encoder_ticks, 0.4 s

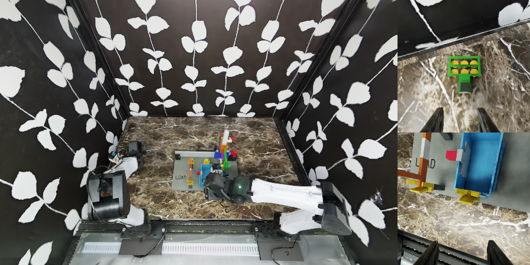R joints 71 81 57 -40 12 61, 142 -3 130, 33 34 -88, 16 -94 -30, 51. L joints 11 86 42 -24 -36 -54, 276 455 75, 20 63 -75, 96 -29 1, 36. Camera -124 59 883, 63 0 -77, 1 -100 1
2859,2973,2697,1595,2180,2743,51,2169,3025,2529,1777,1637,1431,36

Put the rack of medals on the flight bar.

2859,2973,2697,1595,2180,2743,51,2211,3094,2505,1897,1654,1487,37
